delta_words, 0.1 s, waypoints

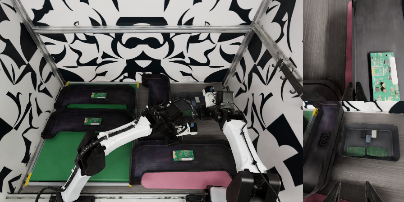R 252 695 479, -18 74 65, 98 9 16, 37. L 143 762 348, 57 82 -5, 1 -7 -100, 4. Camera 911, 1 79 61, 100 -1 0

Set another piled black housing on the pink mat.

R up 1 tipleft 1 close 1 L left 26 up 1 away 2 cw 1 tipleft 1 close 4
